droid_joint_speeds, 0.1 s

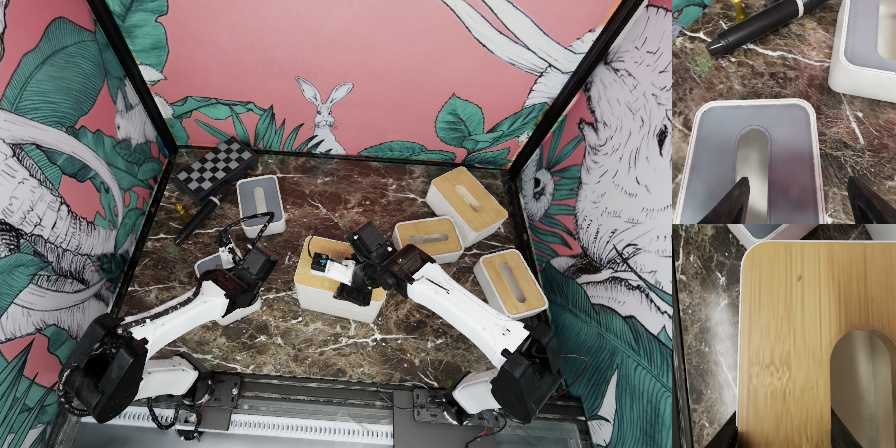R joints 45 87 71 -49 -17 -33, 220 -15 176, 9 50 -86, 99 -16 1, 46. L joints -31 75 37 -28 -40 -54, 280 252 96, 60 36 -71, 51 -86 0, 70. Camera -94 -4 988, 51 1 -86, 6 -100 3

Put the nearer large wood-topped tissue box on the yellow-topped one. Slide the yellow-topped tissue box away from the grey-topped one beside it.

[0.01, 0.02, 0.05, -0.05, 0.03, -0.01, 0.37, 0.00, 0.00, 0.00, 0.00, 0.01, 0.00, 0.26]
